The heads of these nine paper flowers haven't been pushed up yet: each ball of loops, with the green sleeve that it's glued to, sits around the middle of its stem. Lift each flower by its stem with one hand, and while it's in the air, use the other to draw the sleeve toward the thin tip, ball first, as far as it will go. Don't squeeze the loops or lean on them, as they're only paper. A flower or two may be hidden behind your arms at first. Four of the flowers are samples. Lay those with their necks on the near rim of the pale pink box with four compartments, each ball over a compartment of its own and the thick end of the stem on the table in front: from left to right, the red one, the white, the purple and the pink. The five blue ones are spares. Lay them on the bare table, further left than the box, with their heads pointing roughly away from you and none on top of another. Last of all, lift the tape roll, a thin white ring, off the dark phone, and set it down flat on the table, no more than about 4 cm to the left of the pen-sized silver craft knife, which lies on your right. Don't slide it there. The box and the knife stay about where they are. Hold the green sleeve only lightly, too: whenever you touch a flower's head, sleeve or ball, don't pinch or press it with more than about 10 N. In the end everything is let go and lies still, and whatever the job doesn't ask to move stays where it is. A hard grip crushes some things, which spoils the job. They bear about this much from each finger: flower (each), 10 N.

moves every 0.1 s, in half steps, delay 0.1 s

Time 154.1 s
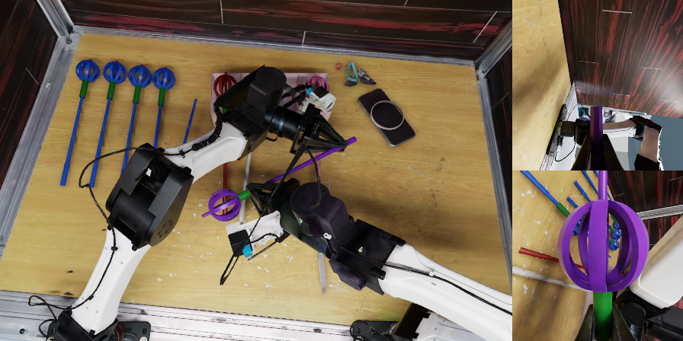C566 R502670315435547560483414548015 L550675340592506461509401506011

R493504495 L510506503500500500500
R493504495 L510506503
R496504497 L508506503
R496504497 L506506501
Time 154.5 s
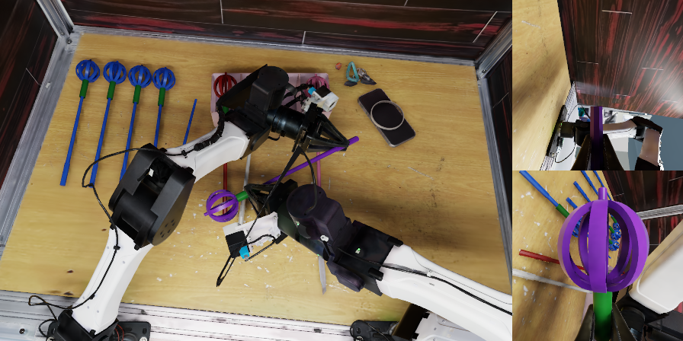C566 R502670314435547560483414548015 L551675340592506461509401505011

R495504495 L504506502
R495504495 L504506502
R495502493 L504506503
R495502495 L502506504
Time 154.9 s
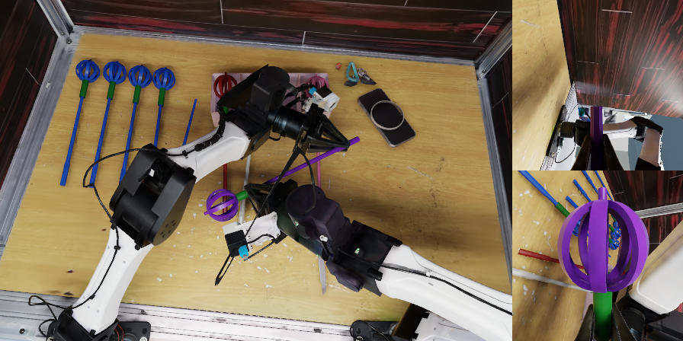C566 R502670315436547561483414549015 L551675340592506460509401505010

R495502495 L502504504
R495502493 L500504504
R495500493 L500502504
R495500493 L500502504
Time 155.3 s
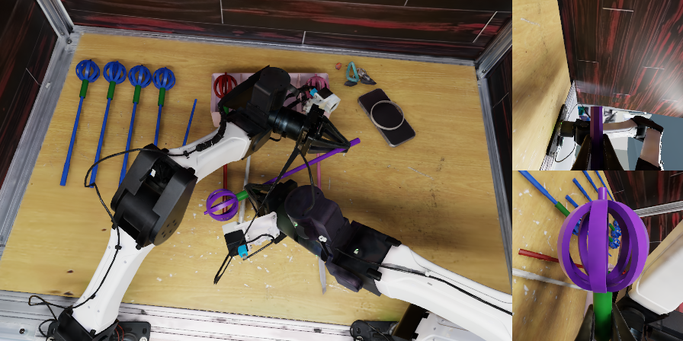C566 R502671315437547562484414549015 L552675340591506460509401506010

R495500495 L500502504
R495500495 L500502504
R495500495 L500502504
R495500495 L500502504
R495500495 L500502504
R495500495 L500502504
R495500495 L500500504
R495498495 L501500506500498500539
R495498495 L499500506500498500539
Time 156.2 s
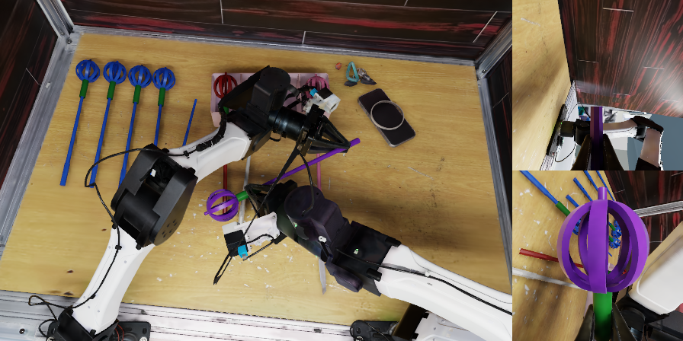C566 R501671313435548559483415549015 L552676341592506462509401506026

R505498507 L494500501500502500523
R519498524506510497500 L489500495498508500500
R519498526506512497500 L480496502500508500500
R517498522506510497500 L469494514500508498500
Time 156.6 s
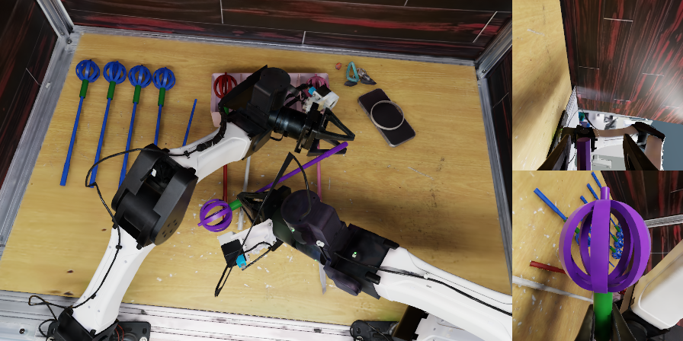C566 R499671311432548556481415550015 L553676342593507464509401506049

R512498517506508497500 L442482519502504500500
R509498511504506498500 L420470522502500500500
R505498505 L393450499502492502500
R502498504 L376418473506486503500
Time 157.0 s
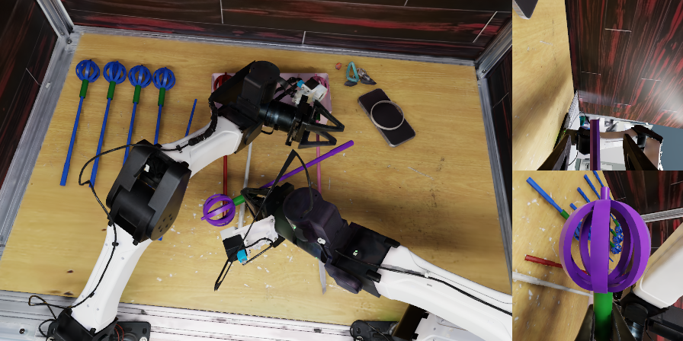C566 R500671313435548559482415549015 L544679349595509471512401509049

L360388444513476506500
L353376433521468510500
L340410423523458523500
L333452421522450536500
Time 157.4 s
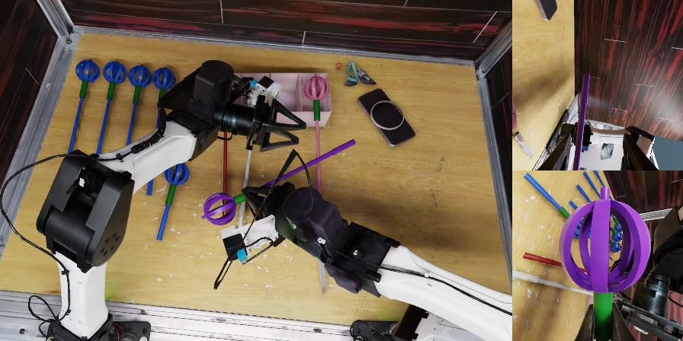C566 R501671313435548559482415549015 L521664341598517491517402507049

L326496414521448556500
L322524409519448570500
L321548407520456584500
L321568405520464596500
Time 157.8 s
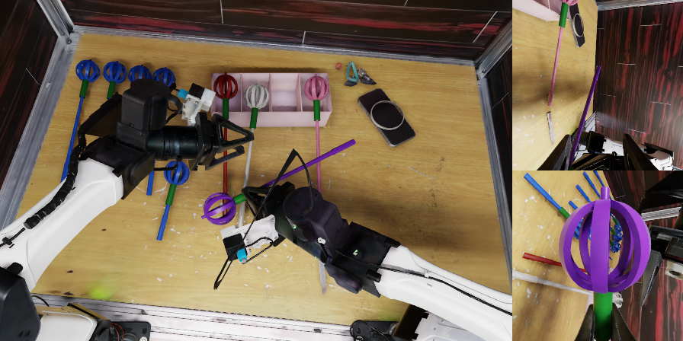C566 R501671313435547559482415549015 L498659332590538521538408502049

R506510499492504499500 L330596412517480609500
R512518501483510496500 L337616415512492615500
R523526507465526496500 L351638421506508620500
R530534513451540496500 L364646422503520621500
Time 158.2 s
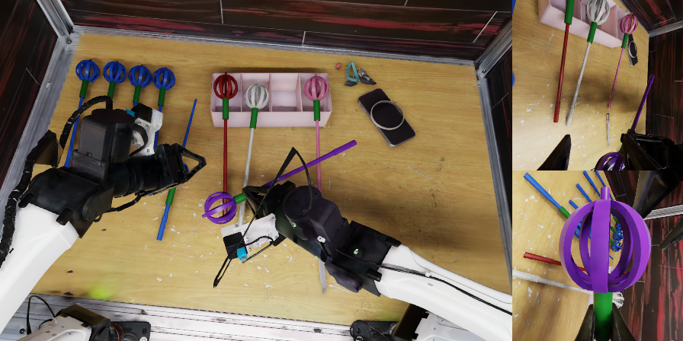C566 R501670314437550559484417553015 L472669323552574543581442501049

R539538525435562496500 L388642427497532609500
R546544531427578495500 L407632433495538595500
R549540538421590499500 L431608442493534571500
R551540540422598501500 L450592450488528552500
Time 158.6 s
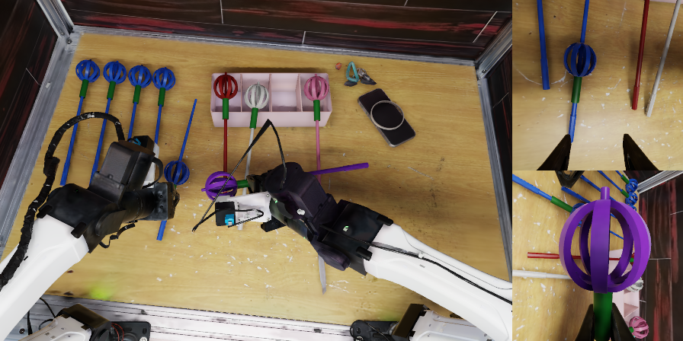C566 R503670320451564560501432574015 L459687316519590539598483491049

R552540544425604509500 L469562461490520531500
R552540544429608515500 L482540470492516517500
R555542552436610524500 L493522475493512507500
R555540558443612529500 L497514476494510503500
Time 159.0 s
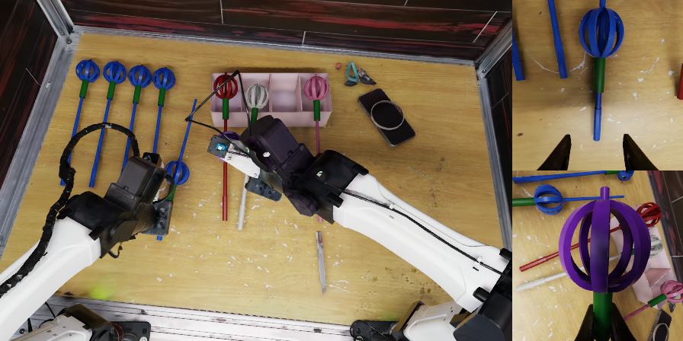C566 R507671334475581553551464578015 L454696313505593535599501484049

R557538568454612534500 L499512476492508501500
R555536574462612537500 L499512474492508499500
R555538586472604534500 L501512472490508499500
R554540598480596531500 L501512472490508499500
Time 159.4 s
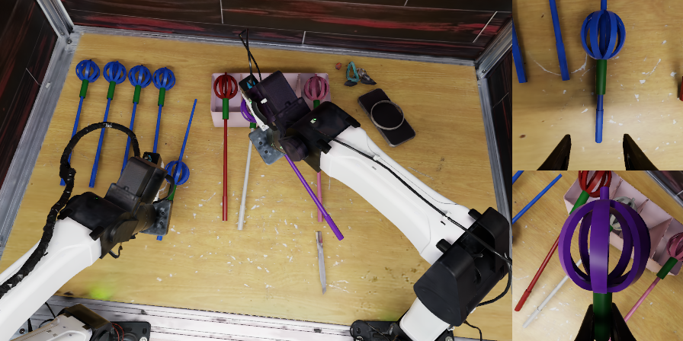C566 R514672348486585550586485548015 L454696313504593536599501484049

R548550595487578522500 L501510474492508499500
R545560587490562513500 L501506478494506497500
R533564558491542505500 L502502486496504497500
R525562539492528501500 L503498494
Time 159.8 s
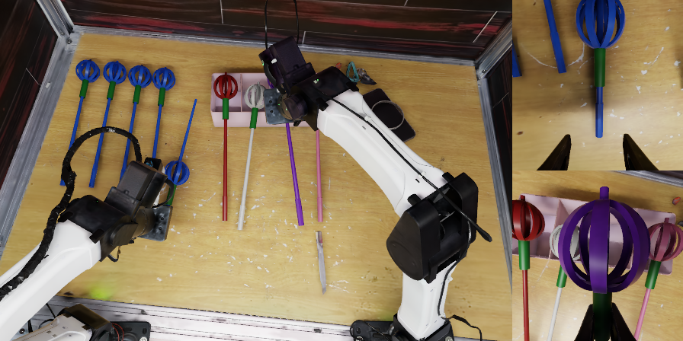C566 R521678365495586550599499512015 L454698310505594533598501481049

R516550512492516499500
R508538501494510499500
R504526498496506498500
R503526496496504497500
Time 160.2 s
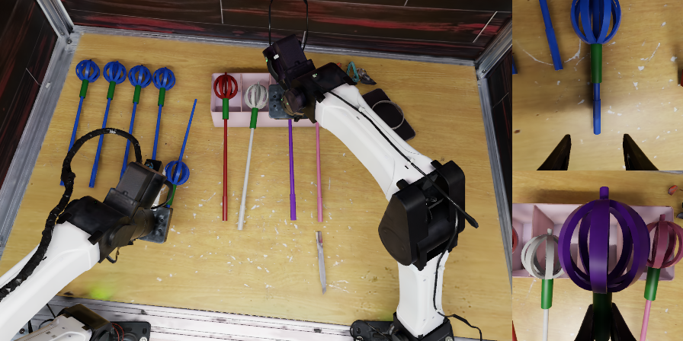C566 R524682369497587549600501503015 L454698309507595532598500480049

R505526493496504497500
R505526493493504495500
R505528491493504495500
R505528491493502495500
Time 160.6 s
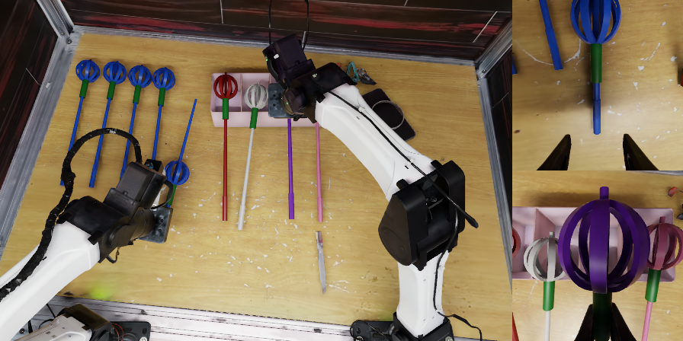C566 R523682369497587549600501503015 L454698309507595532598500480049

R507526491493502495500
R507522491495502495500
R505518491496502497500
R503512494
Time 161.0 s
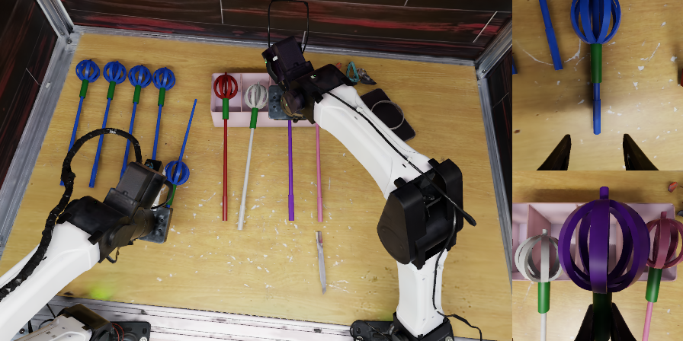C566 R524685369499588548600500502015 L454698309507595532598500480049

R500504496
hold
hold
hold
R496504502502498502500 L503502508504500500490
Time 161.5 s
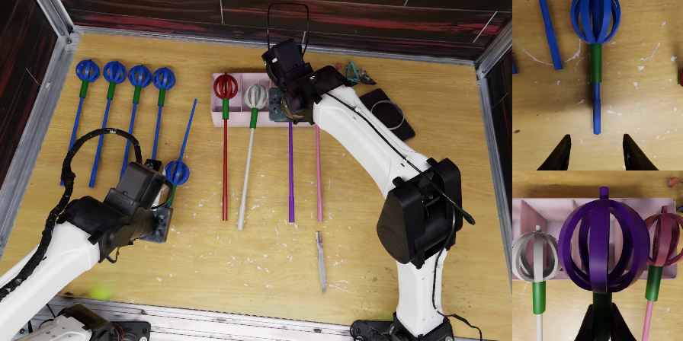C566 R524686369500588547600499501015 L454698309507595532598500480049

R493510507 L505508511506500497490
R493526509504498503500 L506524515506500497494
R491536511506498503500 L506540513
R493550509506498503500 L503560506
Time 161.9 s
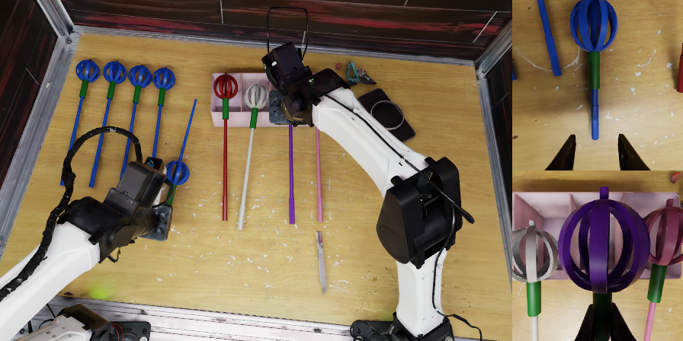C566 R525689368501589546600499501015 L455699311508594534598499480040

R493548509504498503500 L502568504
R491536511506498503500 L500568502
R491524511504498503500 L498564502500500500500
R491510511506498503500 L498550500
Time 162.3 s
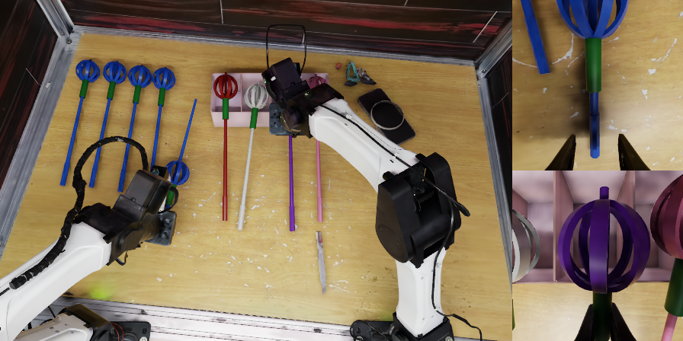C566 R526698367501589545600498501015 L455709310507594532598499480040

R491502511506498503500 L498538498500500502500
R493502507 L498522498
R493502507 L498514498
R493502507 L496512497
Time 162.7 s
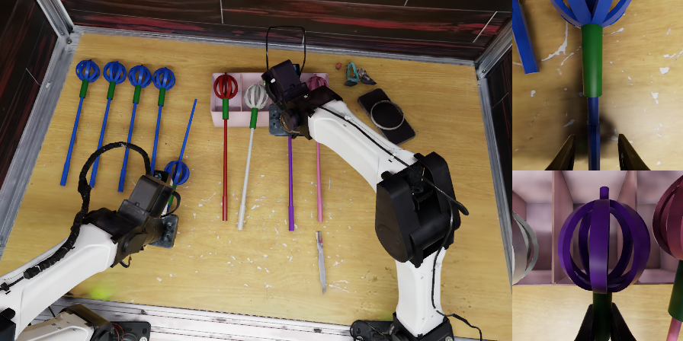C566 R525699367501589546600498501015 L455713310507594533598499480040

R493502507 L493514495
R493502505 L493514493
R494502503 L493512493
R496502500 L496506497
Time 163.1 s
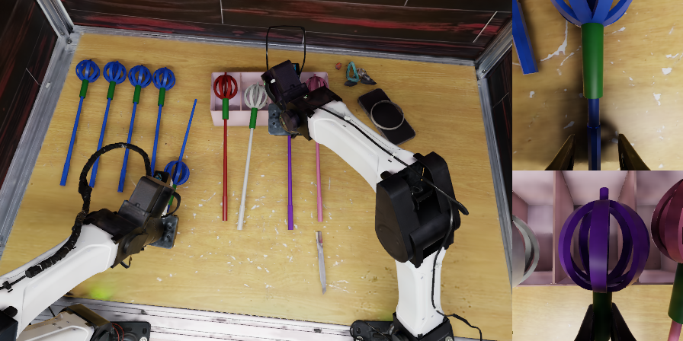C566 R525699368501588548600499501015 L455714310507594533598500480040

R496502498
R498502498
R498502496
hold
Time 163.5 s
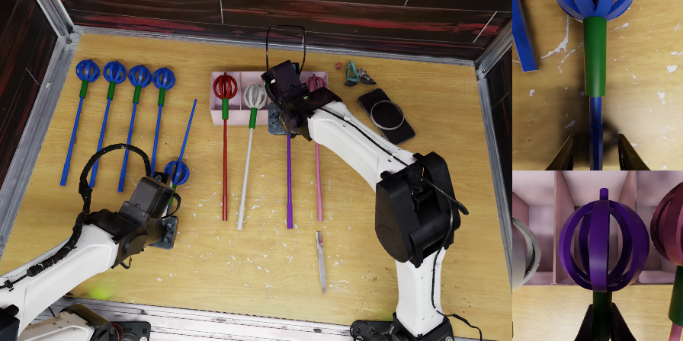C566 R525699369500588548600499501015 L454714310506594532598500481040

hold
R500498498
R500494498
R500494504
R499492510
R499496512
R500498514
R501500510
R503500508
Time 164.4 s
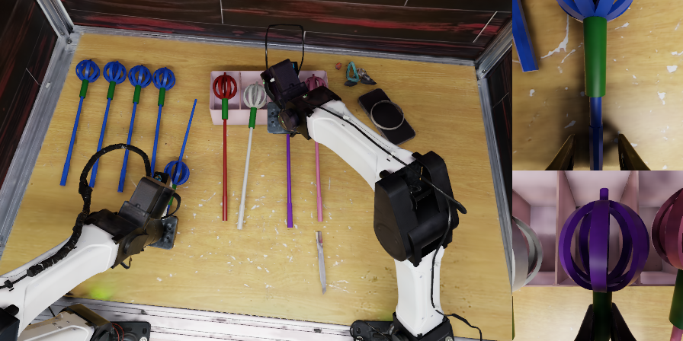C566 R524699369500588548600499502015 L454714310506594532598500481040

R503500508498502500516 L500500500498502500470
R503500508498502500516 L500500500498502500470
R505496509498502500510 L500500500500502500483
R505484511
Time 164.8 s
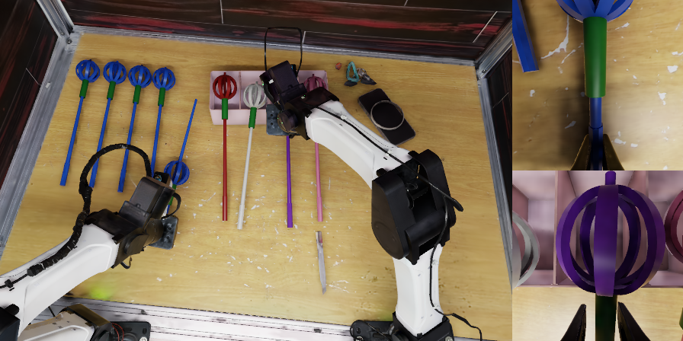C566 R524702369499589546600499503030 L454714310506594532598501480011

R505478511
R503482508
R506490497 L499498492496500500500
R509490491498502496500 L494496487494500501500
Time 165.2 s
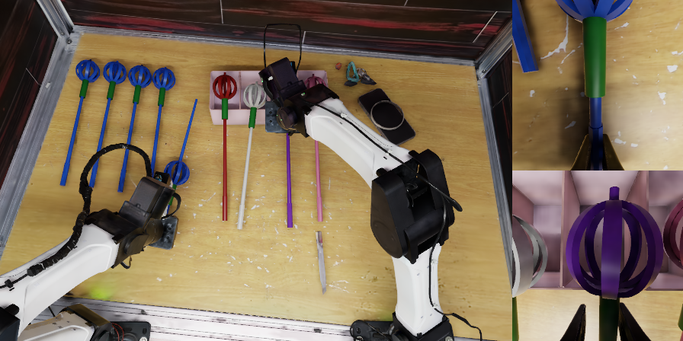C566 R523699370499589547600500503030 L454714310506594532598501480011

R499468490501504506500 L496478482490500501500
R488446487504506514500 L495462478488500499500
R463406476513512541509 L508424485491500491500
R441368463520516566509 L524396495494498481500
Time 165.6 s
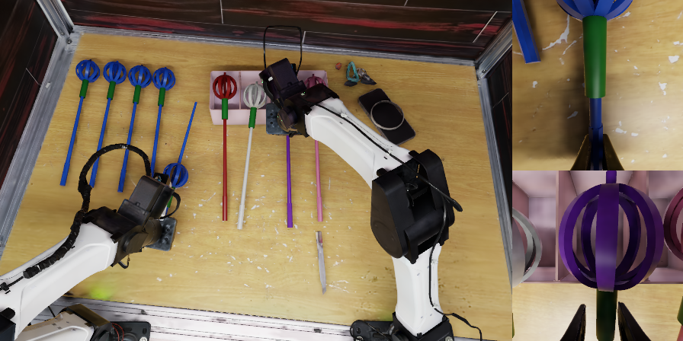C566 R523699368498590544600501502033 L454712308505596528598501479011

R415342432522518598505 L548368512498498464500
R390336409521516622500 L565356520496498452500
R384362387508508630500 L584368526491502443500
R387380379500498629500 L600382530487506439500
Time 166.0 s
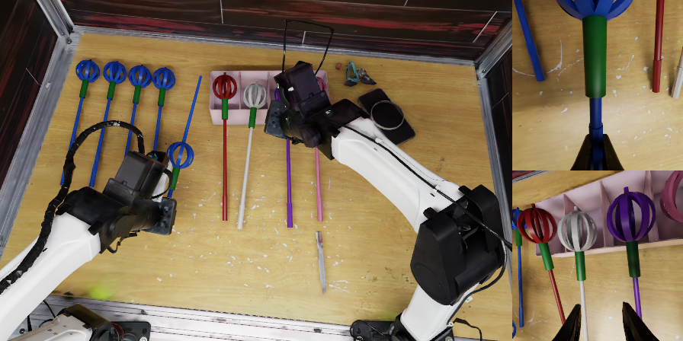C566 R513679353462576553588548494039 L463689314524592530596482478011

R407406398495492607500 L609414533479512444500
R423420415492490588500 L613438535474516453500
R443434446497490561500 L601454532476514465500
R461448464501492542500 L588460528481512472500
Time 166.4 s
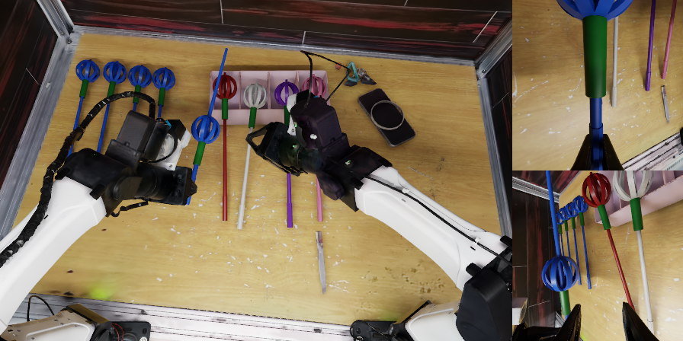C566 R504672340435559548563577492039 L476680320544587521589461475011

R475458479503496528500 L562464517488508481500
R484468486504496520500 L545468509492508487500
R489470489506498513500 L528474501495504491500
R491474489507498511500 L518480498497502492500
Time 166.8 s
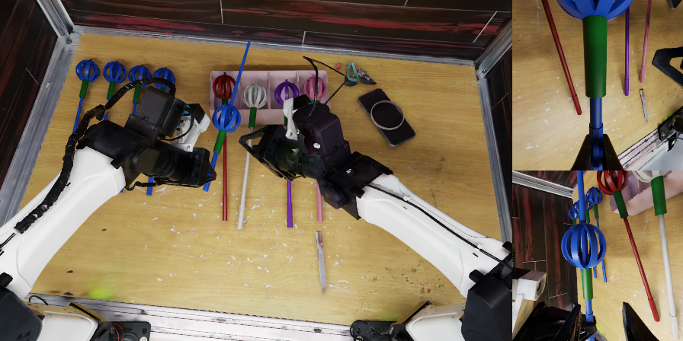C566 R501670338429552547555583491039 L484677325551585514585454474011

R493476489507498509500 L514484496497500492500
R495476489507498509500 L514486496499500494500
R495478493505498507500 L514486498499500494500
R496484497505498505500 L514486498499500494500
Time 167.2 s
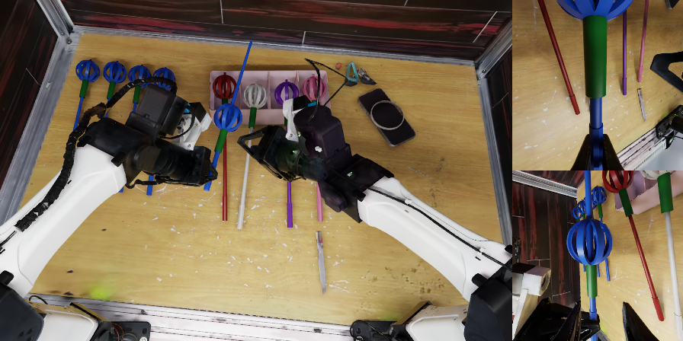C566 R500668337427550547553585492039 L485676325551585513585453474011

R498494498 L512486499499500494500
L508488501
R500504498 L504494500
hold
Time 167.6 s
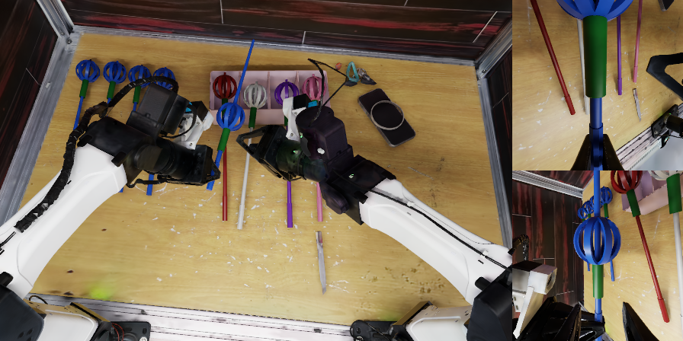C566 R500666336426547547551586494039 L486675324553584513583451475011

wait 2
R495502505
R487504510502502500500
R469510514
R454520520
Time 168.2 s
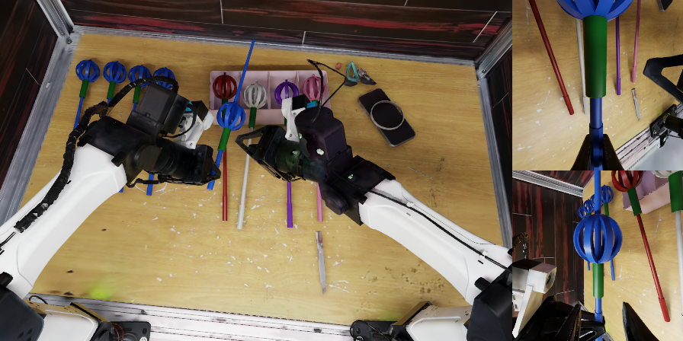C566 R498666336425546547550586495039 L486675324553584513583451475011

R445530527
R444530533500504500500
R455516532
R465508528502504502500
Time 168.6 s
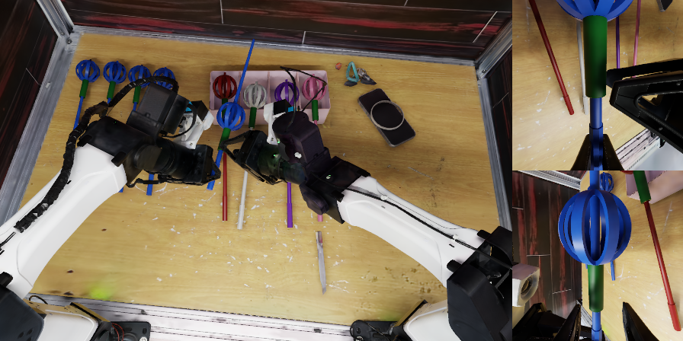C566 R491672336425549544552585494039 L486675324553584513583451475011

R479500525
R487496522
R492496519
R492500519
